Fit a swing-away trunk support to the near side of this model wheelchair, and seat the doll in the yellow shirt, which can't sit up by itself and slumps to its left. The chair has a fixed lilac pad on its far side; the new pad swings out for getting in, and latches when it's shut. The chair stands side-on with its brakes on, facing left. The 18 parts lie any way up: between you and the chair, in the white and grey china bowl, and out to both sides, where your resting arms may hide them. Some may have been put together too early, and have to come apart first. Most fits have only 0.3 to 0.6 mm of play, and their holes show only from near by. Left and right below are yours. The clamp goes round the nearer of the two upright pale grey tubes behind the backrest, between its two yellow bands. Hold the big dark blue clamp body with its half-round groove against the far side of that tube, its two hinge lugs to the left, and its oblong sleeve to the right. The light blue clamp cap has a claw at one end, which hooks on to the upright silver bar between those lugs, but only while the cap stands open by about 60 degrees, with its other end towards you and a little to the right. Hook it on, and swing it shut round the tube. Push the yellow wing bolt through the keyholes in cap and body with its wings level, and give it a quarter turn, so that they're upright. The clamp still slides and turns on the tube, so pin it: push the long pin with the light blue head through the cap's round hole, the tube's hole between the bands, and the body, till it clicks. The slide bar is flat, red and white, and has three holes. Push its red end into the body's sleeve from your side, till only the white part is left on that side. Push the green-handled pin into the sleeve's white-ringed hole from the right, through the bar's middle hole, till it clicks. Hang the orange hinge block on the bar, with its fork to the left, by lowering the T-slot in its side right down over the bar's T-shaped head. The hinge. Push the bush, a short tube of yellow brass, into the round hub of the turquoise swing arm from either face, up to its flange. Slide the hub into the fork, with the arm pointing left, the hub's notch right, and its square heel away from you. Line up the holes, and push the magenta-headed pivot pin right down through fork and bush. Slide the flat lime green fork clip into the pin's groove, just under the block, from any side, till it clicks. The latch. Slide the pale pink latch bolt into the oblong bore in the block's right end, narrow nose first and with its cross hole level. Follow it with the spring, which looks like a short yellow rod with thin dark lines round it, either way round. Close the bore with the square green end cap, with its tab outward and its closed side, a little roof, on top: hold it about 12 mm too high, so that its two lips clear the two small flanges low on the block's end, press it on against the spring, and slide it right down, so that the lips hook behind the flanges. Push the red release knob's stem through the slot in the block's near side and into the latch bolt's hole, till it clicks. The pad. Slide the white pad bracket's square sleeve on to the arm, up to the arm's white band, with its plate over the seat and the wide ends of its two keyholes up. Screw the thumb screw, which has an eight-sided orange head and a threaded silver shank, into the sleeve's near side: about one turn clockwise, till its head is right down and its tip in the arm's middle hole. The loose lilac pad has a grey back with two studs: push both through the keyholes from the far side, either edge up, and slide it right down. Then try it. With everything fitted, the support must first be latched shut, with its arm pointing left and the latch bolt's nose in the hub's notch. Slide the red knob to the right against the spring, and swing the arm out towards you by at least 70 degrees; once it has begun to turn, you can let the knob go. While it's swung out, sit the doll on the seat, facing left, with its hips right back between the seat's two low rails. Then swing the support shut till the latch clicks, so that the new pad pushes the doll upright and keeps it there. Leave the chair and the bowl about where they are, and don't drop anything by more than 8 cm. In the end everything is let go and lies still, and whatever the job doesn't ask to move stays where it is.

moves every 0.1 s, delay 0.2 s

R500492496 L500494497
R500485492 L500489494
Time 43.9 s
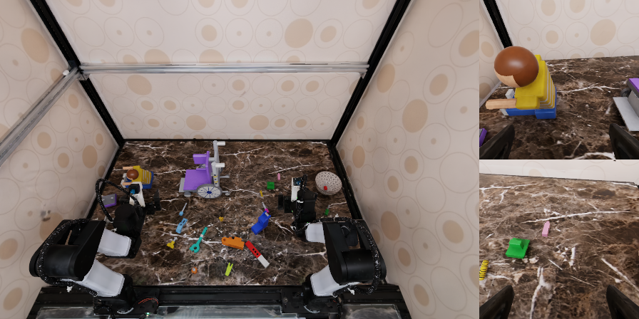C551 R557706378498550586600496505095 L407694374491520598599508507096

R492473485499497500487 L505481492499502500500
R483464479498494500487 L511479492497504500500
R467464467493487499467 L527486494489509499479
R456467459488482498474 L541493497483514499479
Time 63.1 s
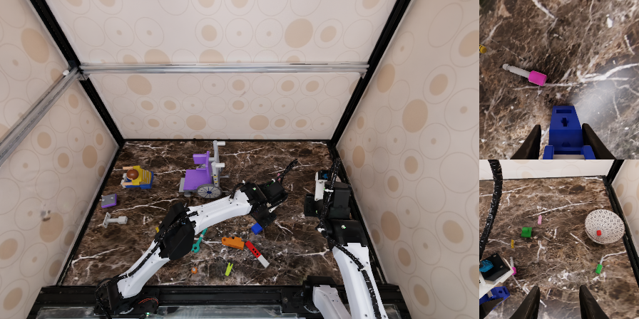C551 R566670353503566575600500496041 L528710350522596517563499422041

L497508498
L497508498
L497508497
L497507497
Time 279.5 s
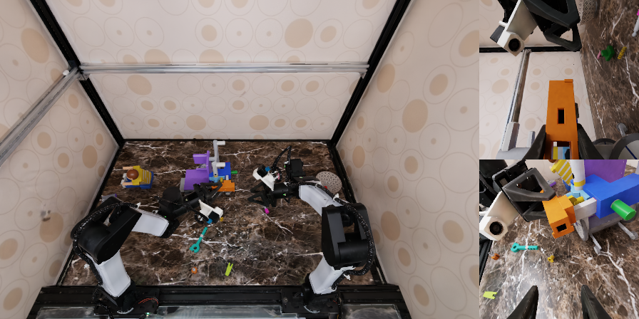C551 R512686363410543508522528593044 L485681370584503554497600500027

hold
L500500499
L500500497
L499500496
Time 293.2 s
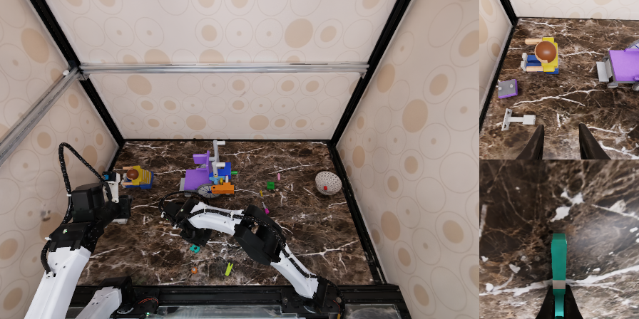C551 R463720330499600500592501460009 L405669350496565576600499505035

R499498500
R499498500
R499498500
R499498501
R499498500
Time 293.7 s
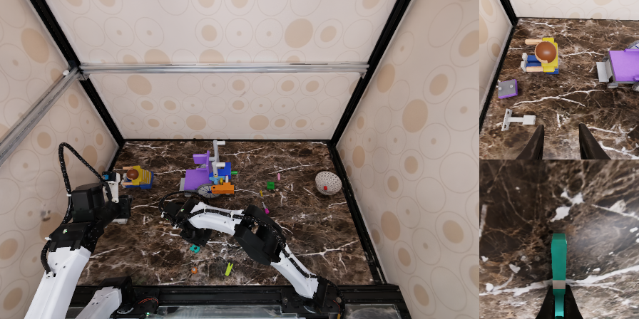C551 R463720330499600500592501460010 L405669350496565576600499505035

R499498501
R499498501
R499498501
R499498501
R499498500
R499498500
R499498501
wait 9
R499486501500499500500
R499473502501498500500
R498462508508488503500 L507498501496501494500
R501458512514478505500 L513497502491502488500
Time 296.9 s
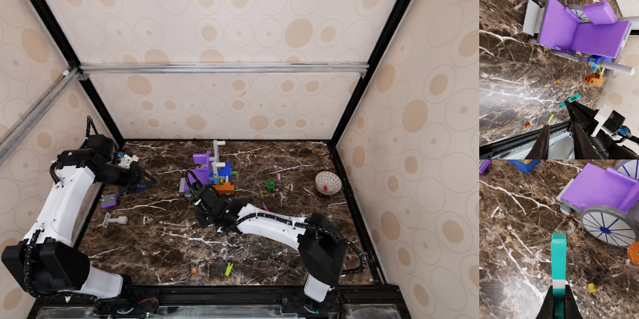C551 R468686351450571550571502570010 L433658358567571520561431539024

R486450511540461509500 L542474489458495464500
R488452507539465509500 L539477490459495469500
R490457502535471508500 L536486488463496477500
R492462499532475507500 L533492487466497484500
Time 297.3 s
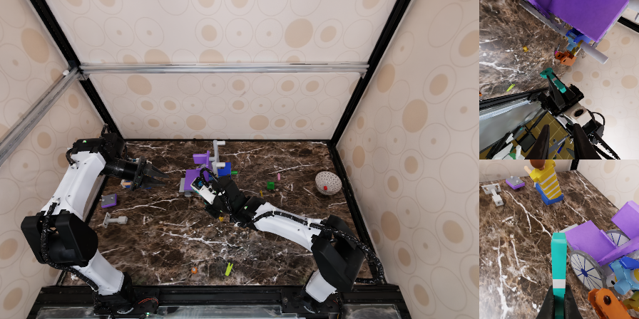C551 R469677357432554550548480586010 L442654359585552506538430561024

R492467497526480506500 L528496487474498490500
R494472496522483506500 L523499489480498493500
R493478496515488505500 L514501491485498494500
R494484496510491505500 L509500491489499495500
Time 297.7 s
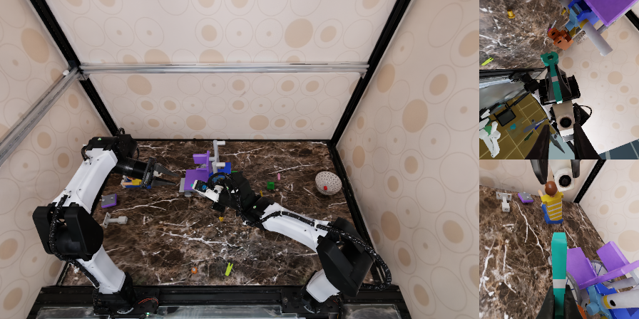C551 R469669359421539548531458585010 L451652358591541498529441576024

R493488496506493504500 L506497490491499495500
R494490496504494504500 L506496489492500495500
R495491497503495504500 L506496488491500496500
R495491497503496504500 L506496488492500496500
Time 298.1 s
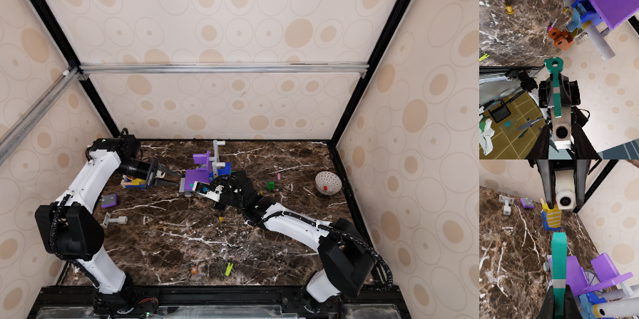C551 R469667359418535546527452583010 L452653359591540498527444578024

R496493498503497504500 L505496489493501497500
R497496498502498502500 L504496491495501497500
R499499499 L502496494497500498500
R500500499 L501498497
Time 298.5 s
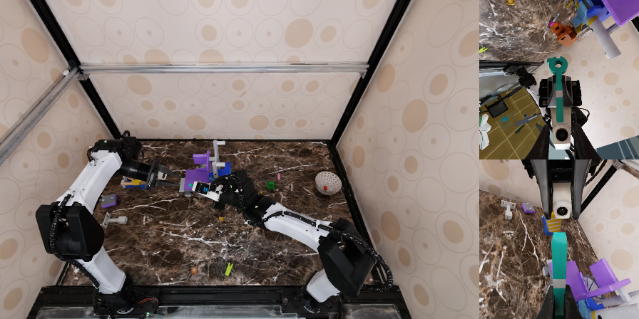C551 R468665358416531544526450583010 L453653357593538495525448581024

L500499498
hold
hold
hold
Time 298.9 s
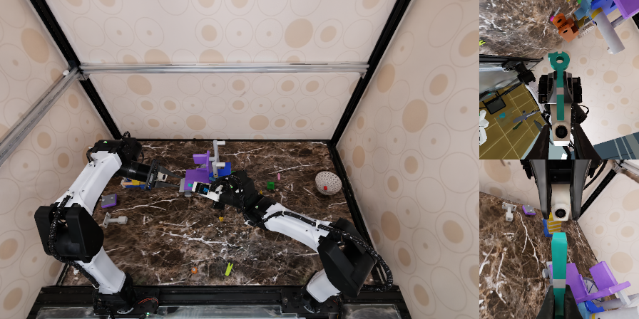C551 R468664358415530544525450583010 L454652356593536495524449582024

L508504500
L515506499
L516506500501499501500
L514504503
L511503507502497501500
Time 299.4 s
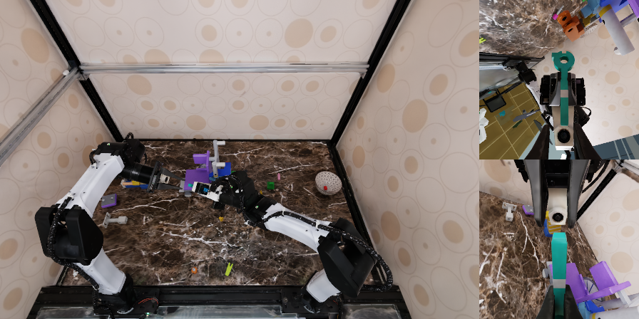C551 R468664358415530544525450583010 L457654354593536493525451583024

L510504508502497501500
L509505508502498501500
L508505507503498501500
L505503507503498501500
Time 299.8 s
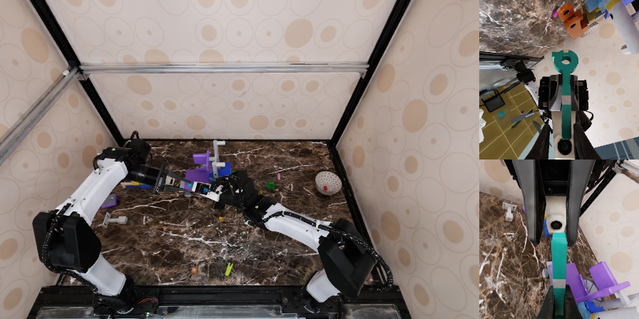C551 R468664358415530544525450583010 L461654353593536494525451584024

L505503506503498501500
L505503506503498502500
L505504506503499502500
L503503507504499502500
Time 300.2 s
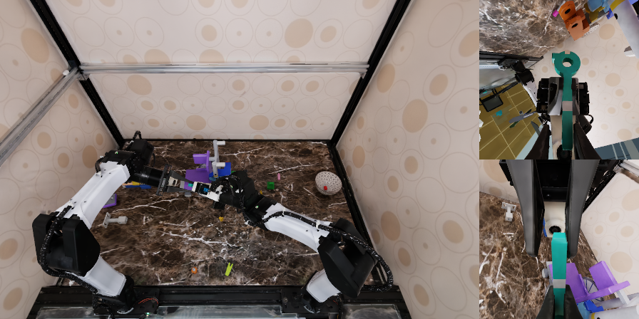C551 R468664358415530544525450583010 L463655353593536494524452585024

L500503507504499502500
L499503507504498502500
L499504506503499502500
L499503506503499502500
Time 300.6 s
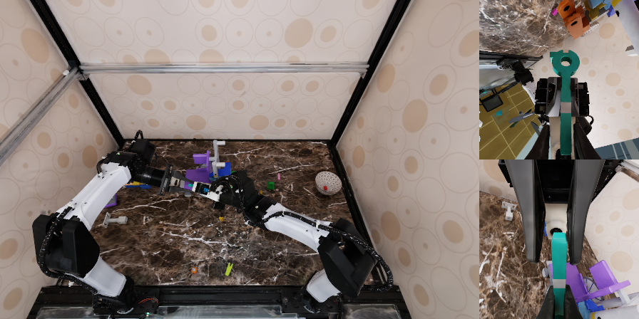C551 R468664358415530544525450583010 L464655353593535494524452584024

L499503505503499502500
L499502504502499502500
L499502503
hold
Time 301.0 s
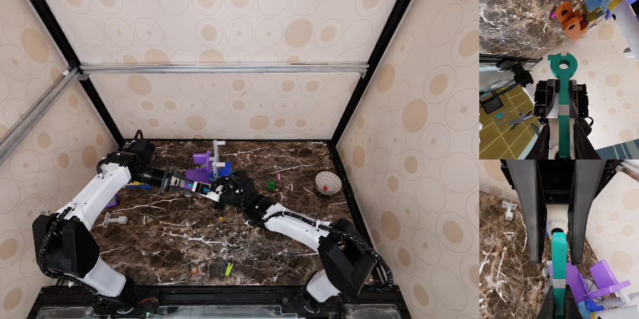C551 R468665358416530544525450583010 L464656354593537495524450584024

hold
L500500500500500500495
L500499500500500500495
L500499500500500500490
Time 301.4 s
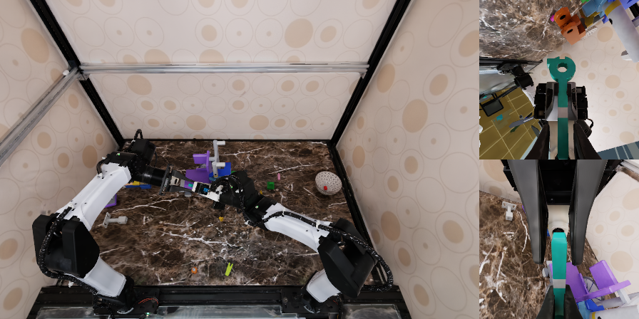C551 R468665358416530544525450583010 L464656355593538496524450583022

L500499500500500500490
L500499500500500500492
L500499500500500500494
L500499500500500500495
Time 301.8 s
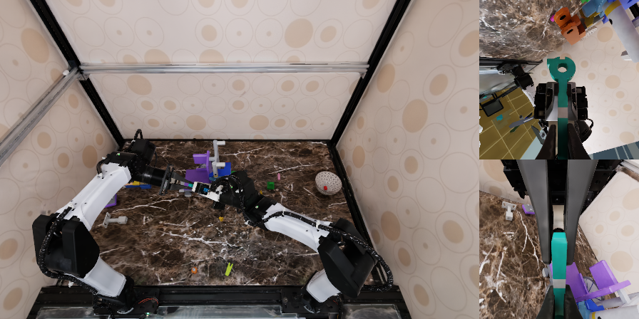C551 R468665358415531544525450583010 L464656355593538496524450583010

L500499500500500500495
L500499500500500500495
L500499500500500500505
hold
hold
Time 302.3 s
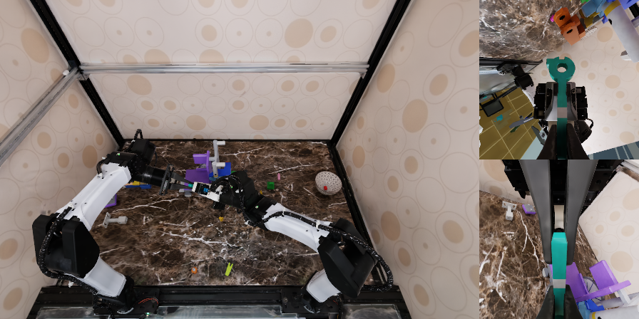C551 R468665358415531544525450583009 L464656355593538496524450583010

hold
R499500501500500501514
R499500501500500501512
R499500500500500501508
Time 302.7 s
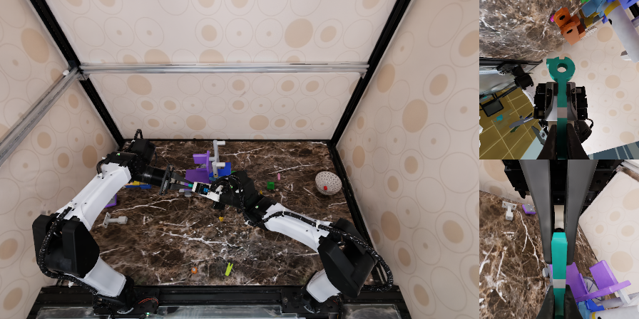C551 R468665358415531544525450583013 L464656355593538496524450583010

hold
hold
hold
hold
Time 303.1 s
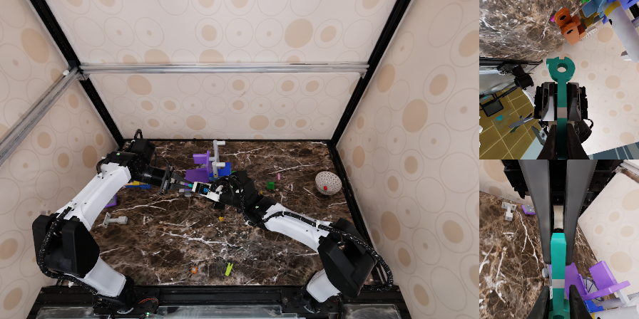C551 R468664358415530544525450583021 L464656355592538496524450583010

hold
hold
hold
R511498495
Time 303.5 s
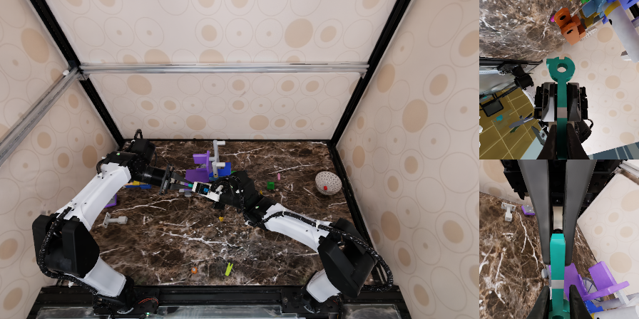C551 R468664358415529544525449582021 L464656355592538496524450583010

R521494489
R539489488497504500500 L499506499507503501500
R551483489495507500500 L498512498514506503500
R565490496489516500500 L495522495525512506500
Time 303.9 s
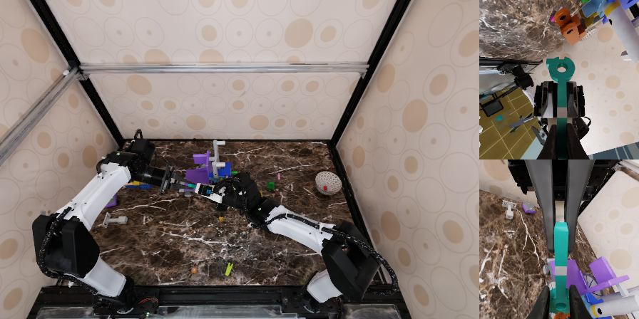C551 R473663356416529546527450582021 L464656355592538496524450583010

R574502502482523500500 L493532493533516509500
R579515505477530501500 L491542489541521511500
R582523506474534501500 L490547488546524512500
R584528502473537503500 L490547487551527512500
